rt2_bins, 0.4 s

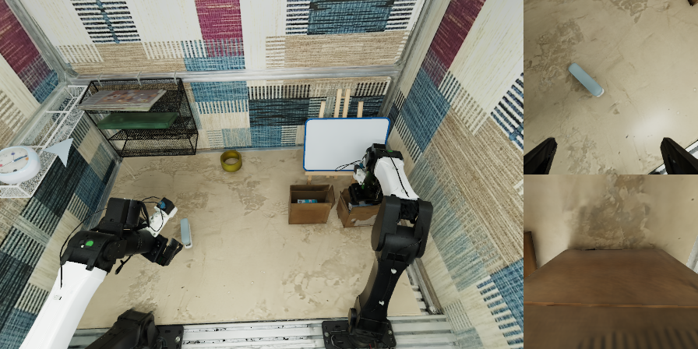R 380 -389 92, 2 -1 -100, 4 -100 1, 63. L 218 232 210, 45 -25 -86, -54 -84 -4, 91. Camera -108 -48 901, 62 1 -79, -2 -100 -3

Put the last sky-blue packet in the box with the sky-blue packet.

0 129 128 129 127 127 128 33 128 128 128 128 128 128 4
